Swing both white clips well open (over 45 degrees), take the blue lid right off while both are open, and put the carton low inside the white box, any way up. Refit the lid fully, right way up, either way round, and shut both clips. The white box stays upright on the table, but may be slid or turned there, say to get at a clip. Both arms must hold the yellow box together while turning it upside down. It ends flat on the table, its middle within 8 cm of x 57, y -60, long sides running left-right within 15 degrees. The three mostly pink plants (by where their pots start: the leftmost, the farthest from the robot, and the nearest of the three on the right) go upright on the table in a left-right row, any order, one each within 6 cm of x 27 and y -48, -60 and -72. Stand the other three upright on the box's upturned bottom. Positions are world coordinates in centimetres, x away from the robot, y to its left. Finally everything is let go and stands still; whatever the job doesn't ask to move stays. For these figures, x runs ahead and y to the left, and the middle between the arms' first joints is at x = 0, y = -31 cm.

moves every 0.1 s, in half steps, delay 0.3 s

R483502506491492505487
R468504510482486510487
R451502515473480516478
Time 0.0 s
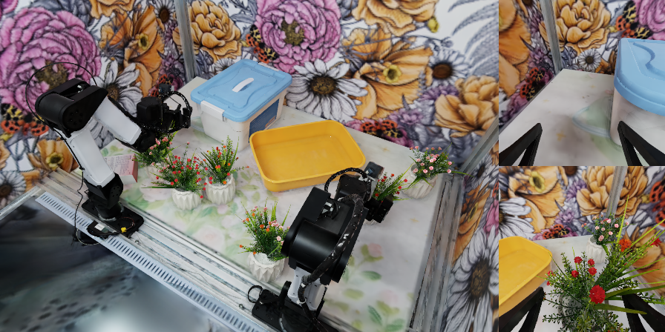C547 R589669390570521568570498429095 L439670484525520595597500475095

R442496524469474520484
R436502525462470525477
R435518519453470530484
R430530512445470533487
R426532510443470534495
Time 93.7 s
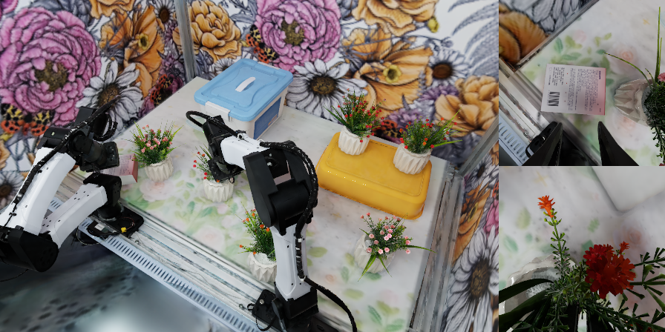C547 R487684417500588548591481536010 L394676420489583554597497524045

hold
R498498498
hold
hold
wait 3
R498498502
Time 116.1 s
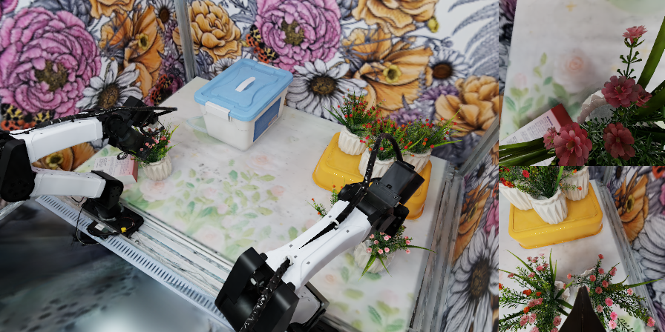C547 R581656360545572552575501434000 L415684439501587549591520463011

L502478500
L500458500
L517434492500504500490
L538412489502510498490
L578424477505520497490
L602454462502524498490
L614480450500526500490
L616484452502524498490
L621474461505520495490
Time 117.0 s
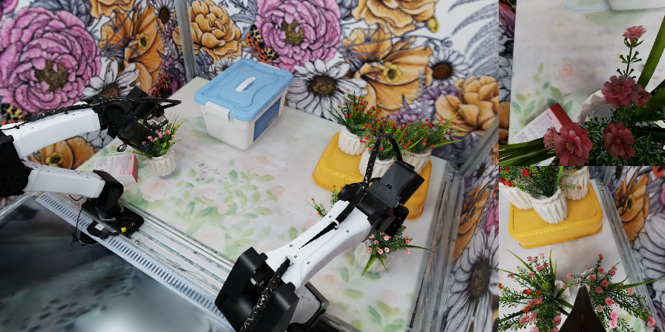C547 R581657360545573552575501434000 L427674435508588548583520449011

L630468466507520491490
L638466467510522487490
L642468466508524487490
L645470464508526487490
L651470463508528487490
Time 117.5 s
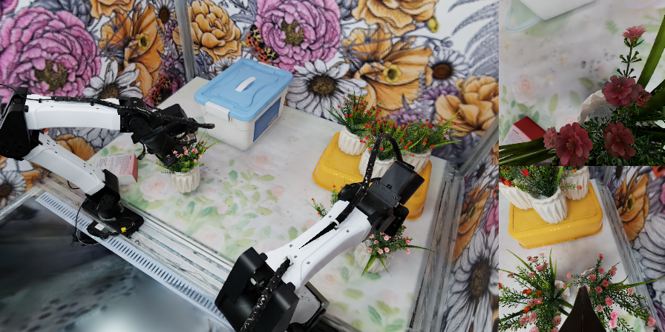C547 R581657360545573552575501434000 L451676421516590541566521428011

L651470459506530487490
L652470457506534487490
L654472453504538488490
L655474449503540490490
L655476445501542490490
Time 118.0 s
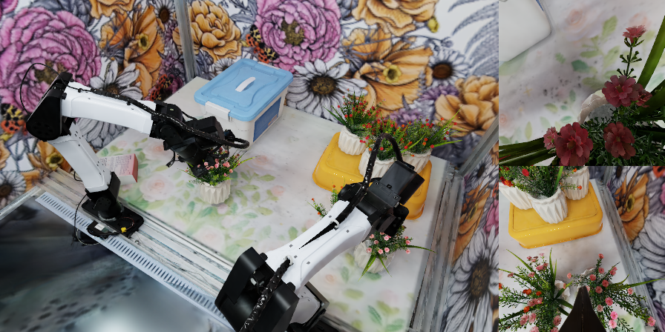C547 R581657360545573552575501434000 L477675412526589537549521415011

L654478443501544492490
L650478441499544492490
L650478439499544492490
L646480438499546494490
L641482435499546496490
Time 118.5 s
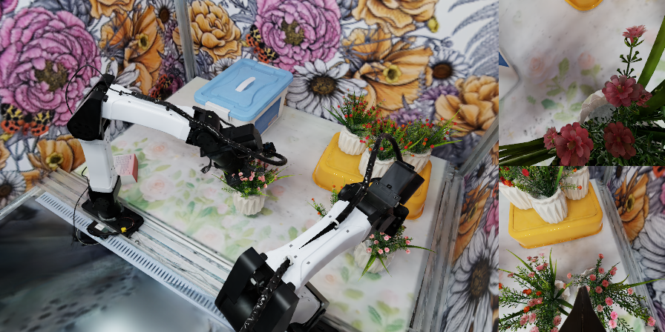C547 R581657360545573552575501434000 L506674401536588529525521406011

L608508449500538498490
L576532460500530500490
L536550477500518502490
L524548485498512500490
L523530491499506494490
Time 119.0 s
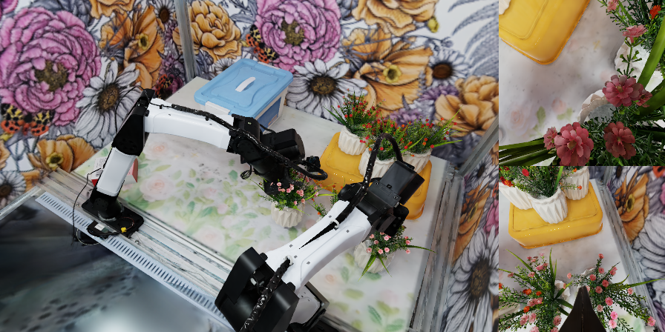C547 R581657360545573552575501434000 L530676391544588519502520402011

L521520493497504492490
L521510495499502492490
L519504495499502494490
L519500495499502494490
L517500494499502494490
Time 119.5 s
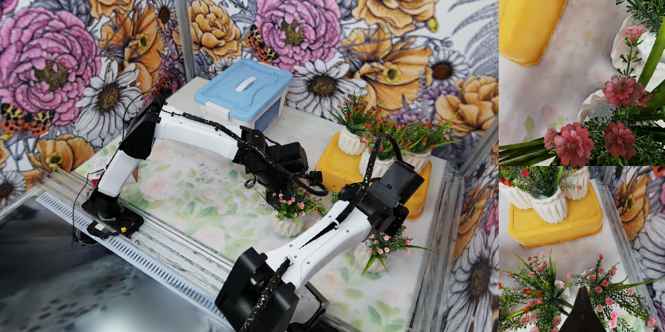C547 R581657360545573552575501434000 L531684390542589518498520402011

L517500494499502494490
L515500494
L513502496
L509502495
L507500497
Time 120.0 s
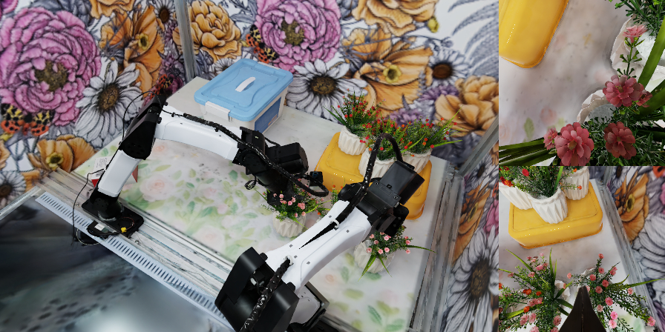C547 R581657360545573552575501434000 L532683390544588518498520402011

L505498497
L502494498
L502494500
L502494500
L502494500
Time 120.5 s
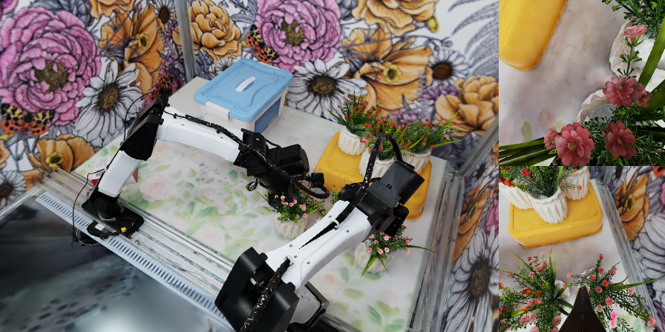C547 R581657360545573552575501434000 L533684389545588517498520402011

L502494500
L502494500
L502494500
L502494500
L502496500
L502496500
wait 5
L498500500500500502526
L496500497500500502526
L496478497503500496520
L490466499503500494500
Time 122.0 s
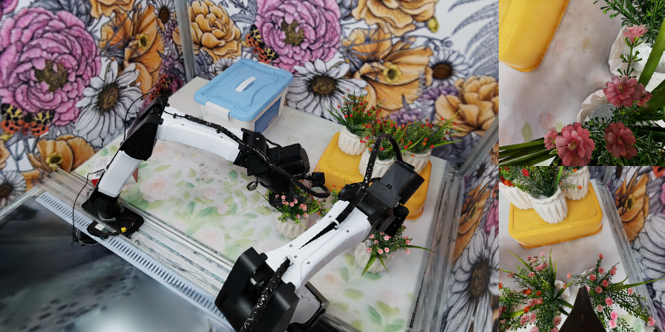C547 R581657360545573552575501434000 L533683389546587517498520402015

L486440500506500489500
L485410504509498481500
L451416517502486486500
L417444529496472497500
L372490544486456514510
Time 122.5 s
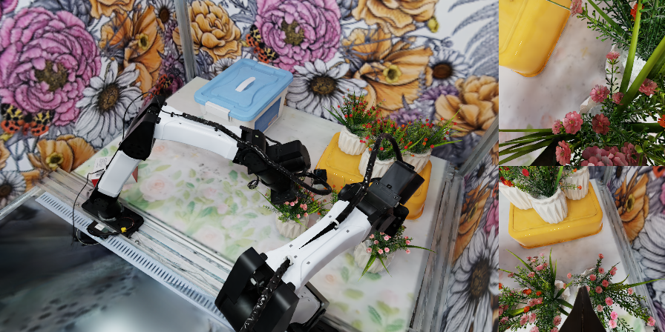C547 R581657360545573552575501434000 L535676388552584517499520402035

L345520551477442523510
L324536560472432528510
L317536567472426528506
L317530563472422524509
L316530557473420522506
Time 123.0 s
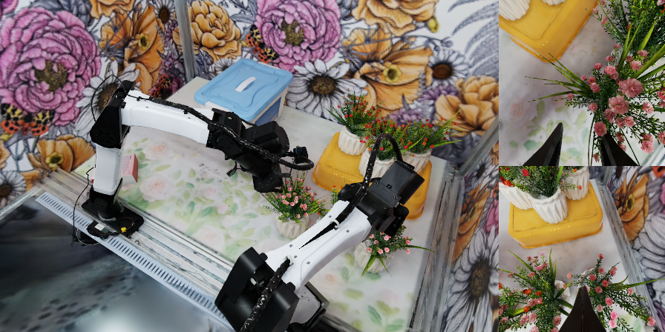C547 R581657360545573552575501434000 L517668393548586520519511403046

L315532552473416522508
L313534550473414522506
L313536548475410521509
L310538546475406521506
L314538540477404519500
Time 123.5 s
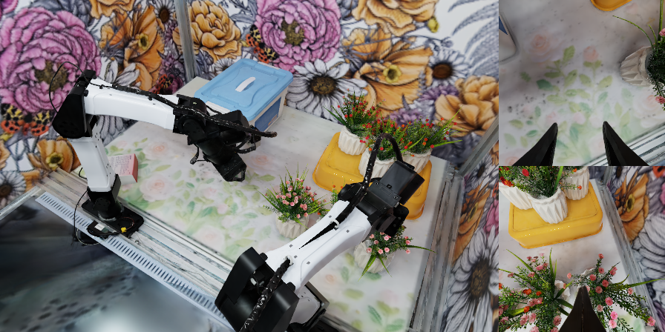C547 R581657360545573552575501434000 L487669405531592524562499421060

L317536537477402517500
L324536531479402517500
L331536526480402515500
L339536522482402516500
L344536516482402516500
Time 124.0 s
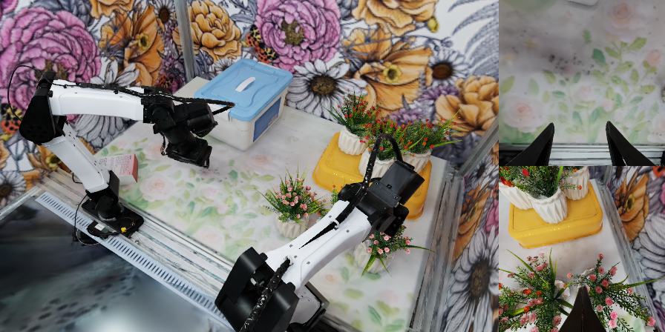C547 R581657360545573552575501434000 L458671415515596524595492470065

L353534509482404516500
L360534506482404516500
L367532499480404515500
L371532496480404515500
L378532491480406515500
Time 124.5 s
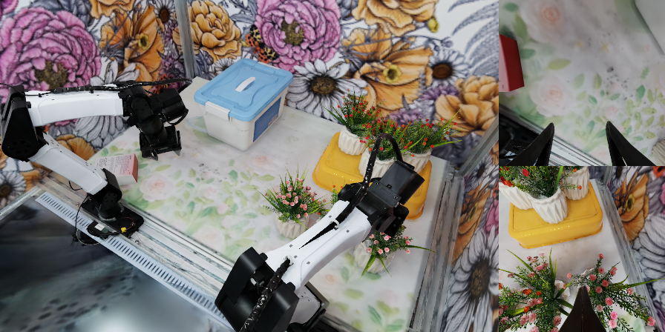C547 R581657360545573552575501434000 L435673425503597523594490532065

L383532485478406513500
L387530482478408511500
L392528481478408511500
L400528478479410509500
L407530475479412507500
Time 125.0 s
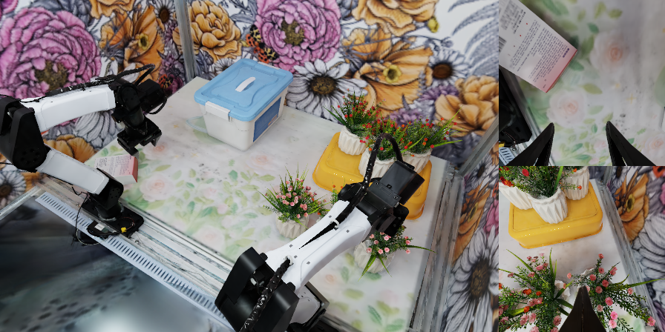C547 R581657360545573552575501434000 L416674432491598516557492582065

L419528472479422507500
L432526470479430505500
L450522471481446503500
L460518470483456504500
L476514470486474502500
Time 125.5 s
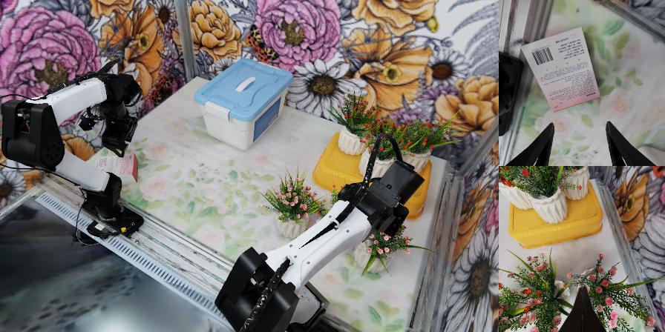C547 R581657360545573552575501434000 L400677435485599506505494600065

L486512468486484502500
L493510467484492502500
L493510465483494504500
L493510465483494504500
L493510465483494504500
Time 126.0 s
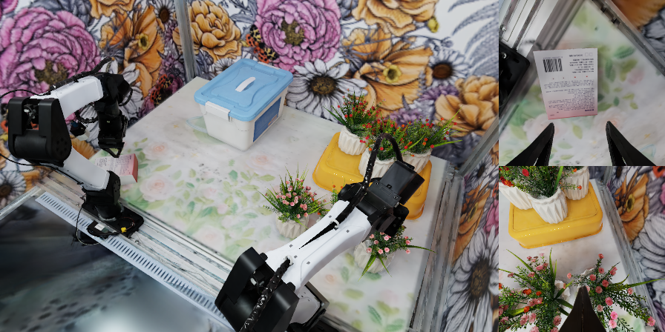C547 R581657360545573552575501434000 L396678436485599504488495599065

L493510467483496504500
L494510471486498502500
L495508477490500503500
L496506483494500501500
L497506490
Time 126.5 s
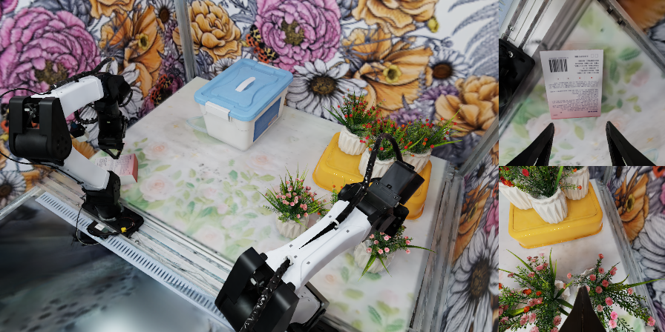C547 R581657360545573552575501434000 L395678434484599499486499599065

L497502495
hold
hold
hold
hold
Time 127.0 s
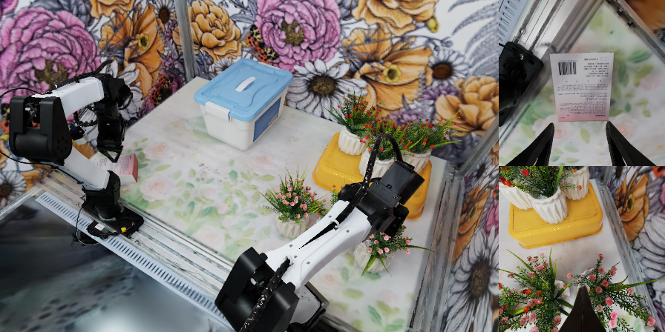C547 R581657360545573552575501434000 L395679431484599495485502599065

L480502499
L458504496
L428510492502500500500
L412512492
L402514494504510503500
L399512498504514503500
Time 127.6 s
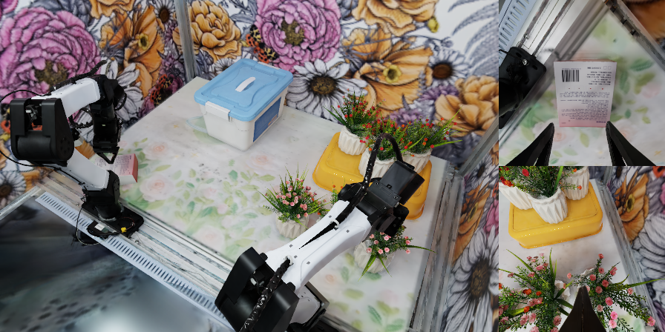C547 R581657360545573552575501434000 L389680429485599494480503598065

L405516503504518503500
L412522506504518503500
L438542509502520502500
L460554514504518503500
L479564519506516503500
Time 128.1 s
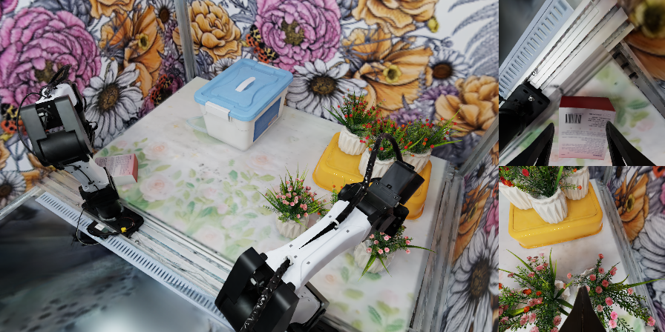C547 R581657360545573552575501434000 L370683425486599493475503597065

L484566524507512505500
L484556526509508505500
L484548528509506505500
L484526528509504505500
L484512526509502505500
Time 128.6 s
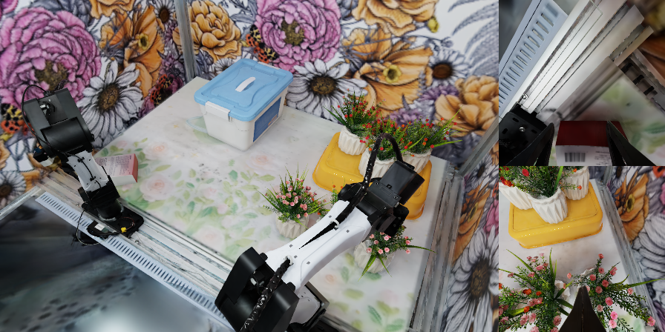C547 R581657360545573552575501434000 L367695423487599492482506598065

L504504529507508505500
L526502530506512503500
L548502531506516503500
L558500532506516503500
L563500529506514503500
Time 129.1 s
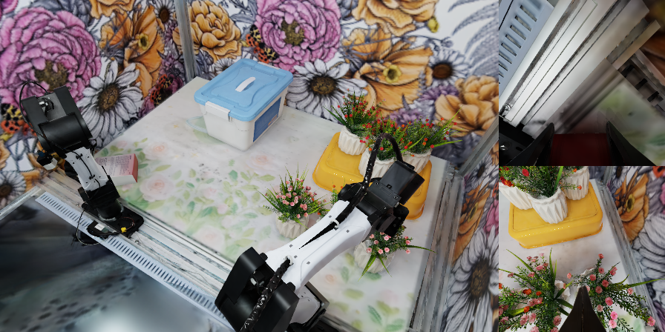C547 R581657360545573552575501434000 L367699426485599494485504599065

L563500527504514501500
L566500521502514500500
L566500519502514500500
L568500516502514500500
L566500516502514500500
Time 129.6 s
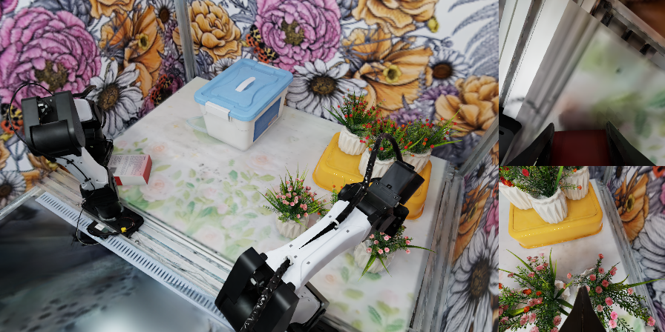C547 R581657360545573552575501434000 L380699431484599499502502600065

L569500512500516500500
L569500512500516500500
L569498510500516500500
L571496514502516500500
L573492514504516501500
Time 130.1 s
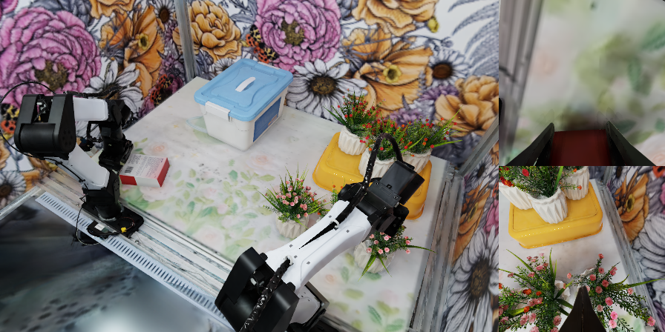C547 R581657360545573552575501434000 L395699433484599501519502598065

L575492515504516499500
L575494511504516499500
L578494507502516498500
L585494502502518498500
L591494499502522498500
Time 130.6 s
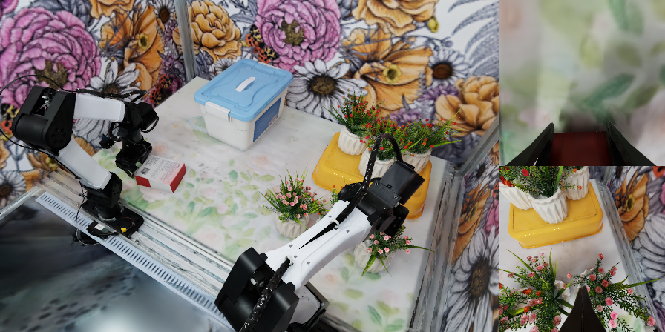C547 R581657360545573552575501434000 L409699433483599504535503594065

L581494497502518498500
L567496497502512498500
L542496502
L526496504
L513474508
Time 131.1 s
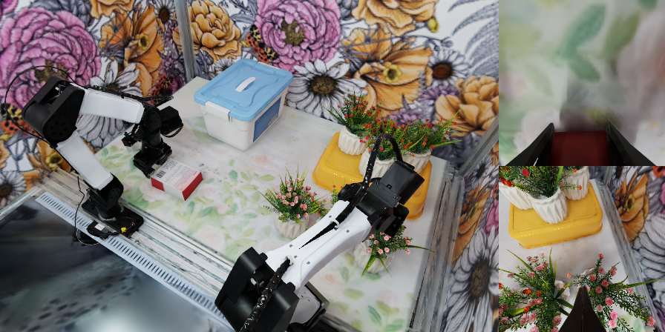C547 R581657360545573552575501434000 L423699431483598507551503586065

L509450509
R478504511507490495500 L504418513501500496500
R456508524513482492500 L501398510
R415518544522464487500 L497416506487518492488
R384522562528450486500 L494446499473534490488
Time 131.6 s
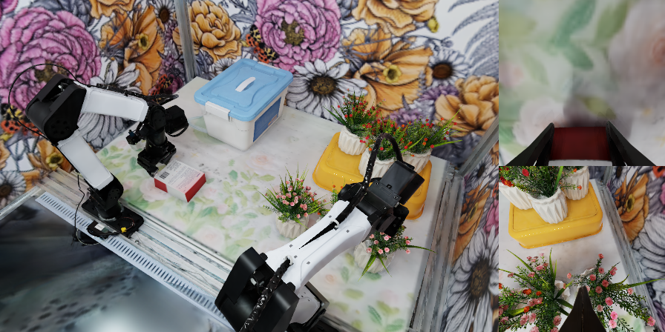C547 R581656360545572552575501434000 L426694432484598507551502586065

R366522574532438490500 L497478493460552484478
R365518580531436492500 L507494493453564477484
R365516582529434498500 L517500496454572467477
R363516582524434501500 L524500499458574458485
R363516580520436505500 L526498500465574449478
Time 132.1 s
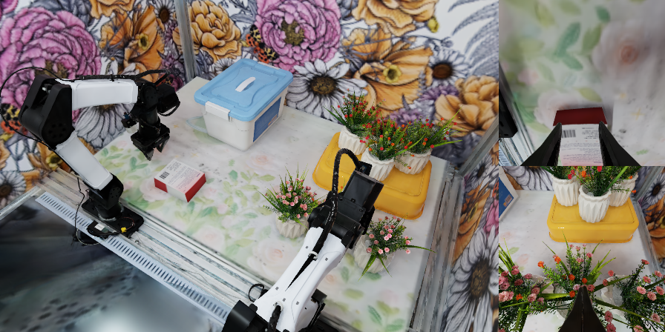C547 R559661371529561574593501462000 L423683435490599497562508578039

R361518579513438506500 L528496502470572441485
R360522577509442507500 L528494504475570434488
R360522575507444509500 L529494506480568430495
R360522573507448509500 L531492508486566425494
R362516575508450511500 L533492509493562420500
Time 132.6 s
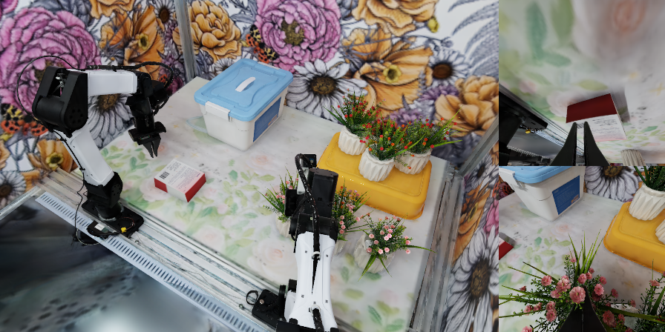C547 R530667386492556582600504507000 L423685436510596473588504548006

R359504579512454512500 L533490511498556415500
R359496585516456514500 L531488510502550411500
R359502583518460515500 L533486513509544410500
R361510579518462517500 L532484515515538407500
R377516569518468517500 L532482515521530412500
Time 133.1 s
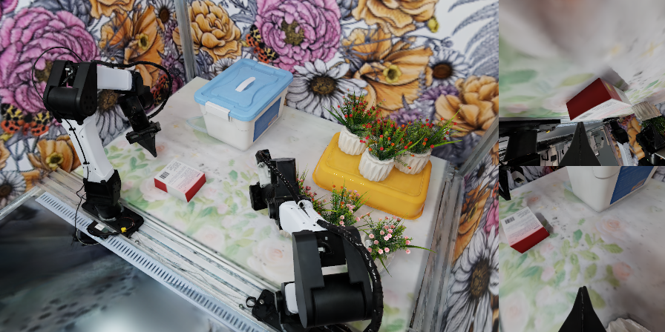C547 R502679399463561570591509540000 L424686437537582457593468519000

R390518561518472517500 L530482516522522418500
R415510546518480517500 L528482516520516432500
R432506535516484514500 L527482512516510442500
R459494520514490512500 L523482509510506459500
R474486512511492510500 L519482509506502471500
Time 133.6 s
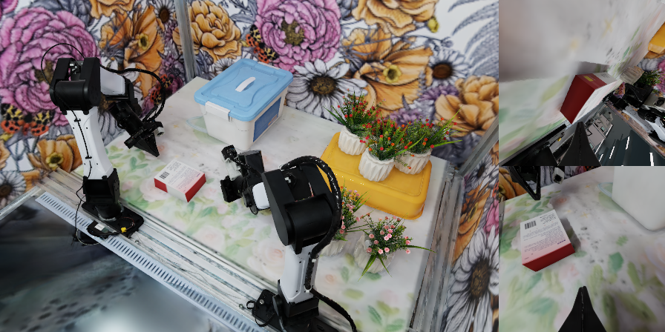C547 R480689412447556563581512557000 L426687438563563454571430500000

R483482506507494507500 L517484506503500480500
R485488504505496507500 L515486508500498484500
R488492500503496507500 L515488508498496488500
R490494499501496504500 L515488508498494488500
R490498497 L511490508497496492500
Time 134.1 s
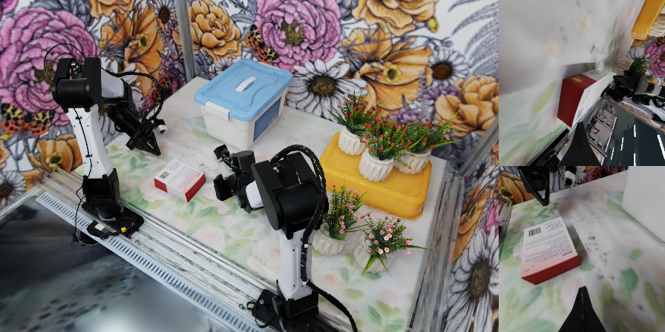C547 R476689414444551565579512560000 L427686439568557454561421493000

R492502497 L507492507499496494500
R496502497 L503496505
hold
hold
hold
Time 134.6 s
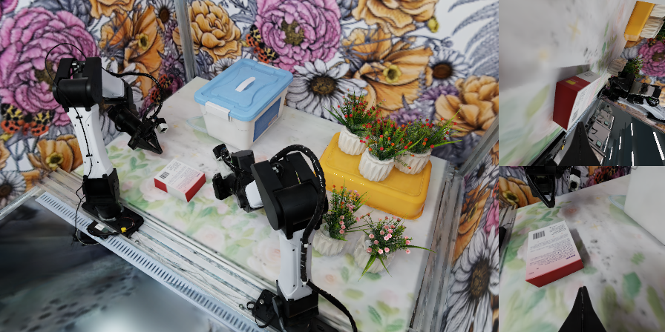C547 R475688414441550564578513561000 L429685440572553455557418495000

hold
R483510506 L494522497
R466520511 L491542495
R458536512 L495562493
R466548513 L499574490
R479542517502506500500 L508564489506504501500
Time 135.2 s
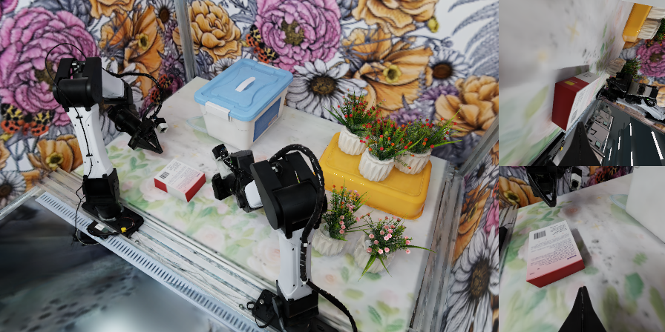C547 R472689415440550563577514562000 L428686440573552455557418497000

R487528522504508501500 L513552492508504501500
R482506526508508501500 L521532491510502501500
R478492527508506501500 L528520488508502501500
R478490525506506499500 L530512486
R481496522504506499500 L530506490
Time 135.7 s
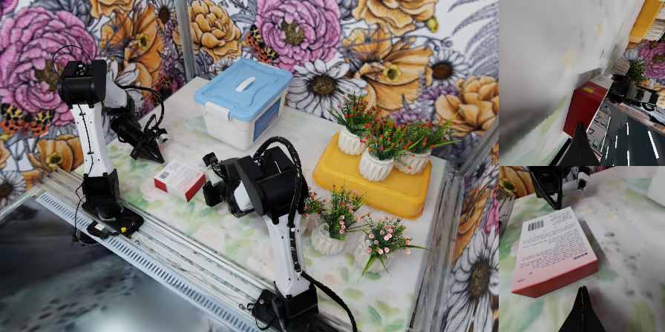C547 R466698416440551561577515563000 L429696438573551455557418498000

R492502513 L521502497506498503500
R495504507 L514500498506498501500
R495502503 L512498498
R494502501 L510498497
R494502501 L510498497
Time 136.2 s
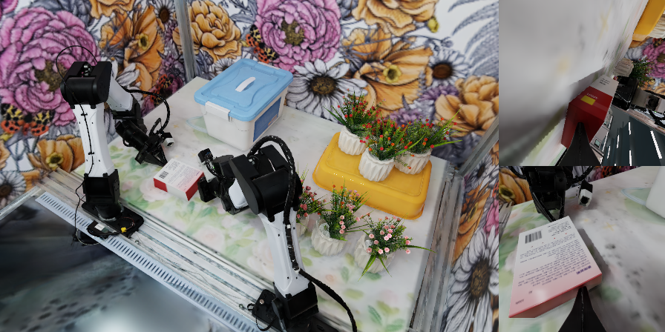C547 R463697419441549564578514561000 L432697435572552454557418497000

R494502501 L510498497
R494502501 L510498497
R494502499 L508498497
R492500499 L508498497
R492500497 L507498497
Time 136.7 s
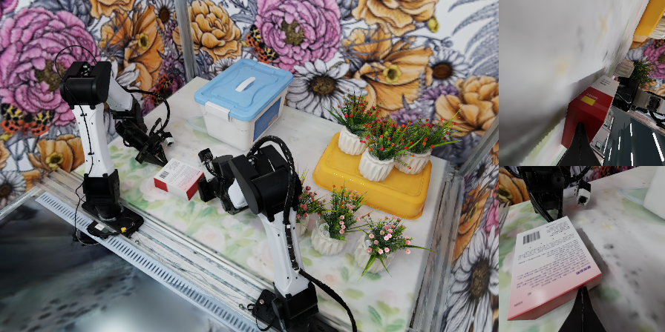C547 R463697420442549565579513560000 L433697436572553455558418496000

R492498497 L507496497
R492494497 L507492497
R493486495 L505484495500498500500
R491478493502496502500 L503476494500496500500
R486464488505496507500 L500464488500490500500
R482452483509494509500 L496456483498486502500
R477438477514494512500 L491450479497482504500
R474426472518492517500 L489448476495478503500
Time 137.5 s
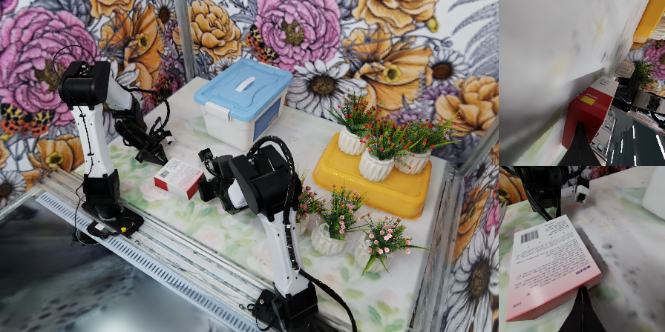C547 R463697420443550565579513560000 L433696436572555458558419494000

R473416474528490514500 L488448474498480500500
R477408480535488513500 L488448474503484496500
R478404485550482501500 L488450474520498491500
R478400485562478491500 L488452474536512487500
R480400483576470475500 L490452472557530482500
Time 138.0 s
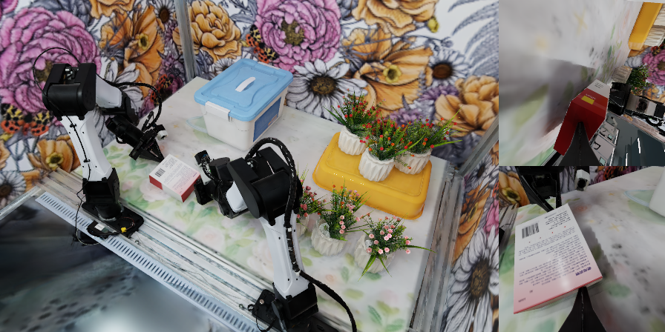C547 R460694415439546565577513563000 L431687433575559469560421494000

R480400483588468462500 L490454472572544478500
R484406486598466453500 L490460472584556476500
R484412486603466446500 L490466470592564475500
R490422488601470444500 L492476471592568477500
R492428489597472445500 L494482473590570478500
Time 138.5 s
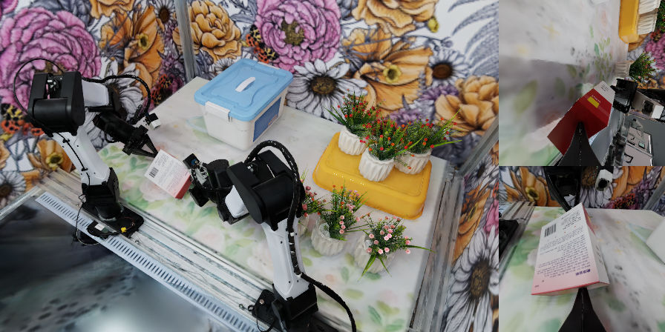C547 R456686412434535567563478574000 L428679431576562481550425456000

R495434493588476450500 L497490477579566481500
R499438496579480455500 L499494480571560484500
R501442496561488472500 L499496480548542489500
R500444498542492486500 L501496482527526492500
R500444498531496498500 L500496484511514495500
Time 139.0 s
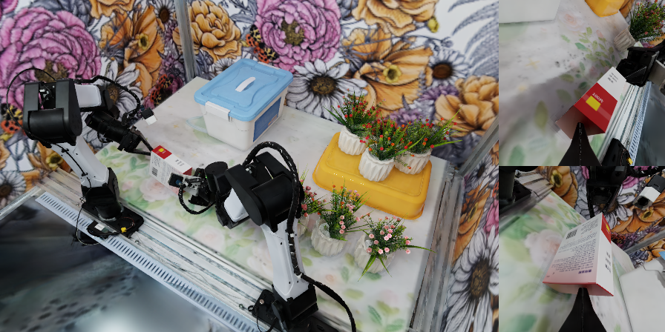C547 R454683411432529567531428562000 L427676430577562486516460410000

R500444500524498503500 L500496484503508496500
R500444500521498505500 L500496484498504498500
R500444500519498507500 L500496484496504497500
R500448500517500506500 L502496484494502497500
R500458500513500508500 L502496484492502499500
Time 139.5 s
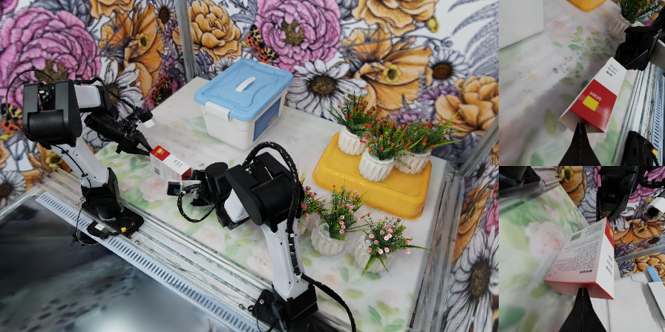C547 R454682410432528568522420555000 L426676429577562487506473404000

R498474502509500505500 L502496486492500499500
R498490502 L502496486492500499500
L502496486492500499500
R500506500 L504496484492500499500
R500508500 L504496484492502499500
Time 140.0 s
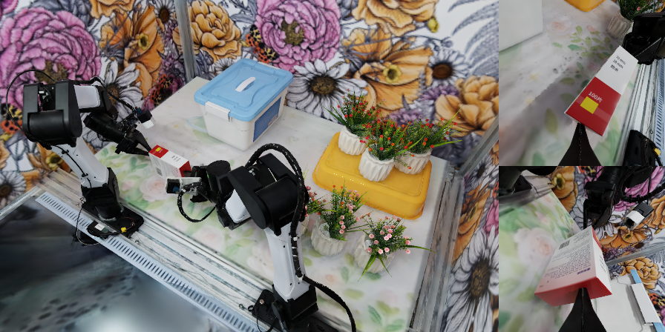C547 R454675410431519569525416548000 L426676429577562487505474403000

R500510500 L504496484490502499500
R500520500 L504504484490500499500
R500530500 L504510484490500499500
R500540500 L504520484490500499500
R498552500492500497500 L504526486490502499500
